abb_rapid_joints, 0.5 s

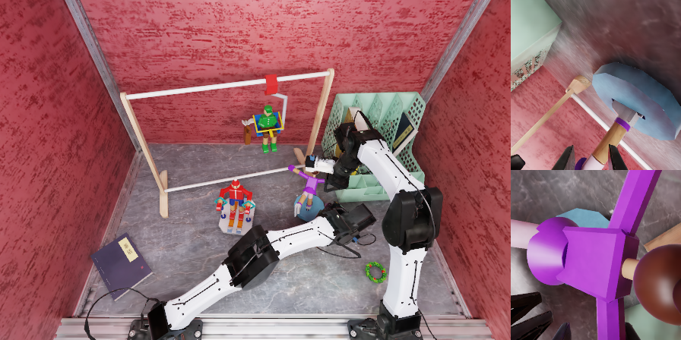R joints 10 121 113 -74 -12 -62, 427 -192 145, 9 22 -97, 95 -30 2, 34. L joints -65 150 134 -44 -47 76, 363 -184 89, 80 -1 -60, -47 61 -64, 26. Camera -119 73 890, 63 -1 -77, 0 -100 2
T_ROB_R: MoveAbsJ [10.4,121.1,113.3,-74.5,-12.5,-62.0], vmax, fine, tool0;
T_ROB_R: g_MoveTo 34.4;
T_ROB_L: MoveAbsJ [-64.7,149.8,134.3,-44.2,-46.5,76.5], vmax, fine, tool0;
T_ROB_L: g_MoveTo 25.8;

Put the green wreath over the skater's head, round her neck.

T_ROB_R: MoveAbsJ [10.4,120.2,113.3,-74.6,-12.5,-62.0], vmax, fine, tool0;
T_ROB_R: g_MoveTo 35.5;
T_ROB_L: MoveAbsJ [-65.0,149.4,134.0,-44.3,-46.6,76.3], vmax, fine, tool0;
T_ROB_L: g_MoveTo 25.5;
